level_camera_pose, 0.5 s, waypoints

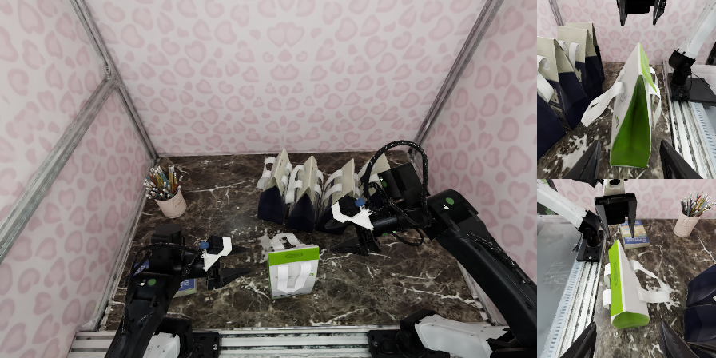R 137 571 294, -85 52 -4, -4 1 100, 53. L -75 644 269, 95 23 20, 20 1 -98, 55. Camera 879, -2 77 63, 100 2 0
R534643323415552496496501600053 L481661317595523520520501402055

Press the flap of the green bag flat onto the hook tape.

R539639322412548497497500600054 L478660314596522515516499401056
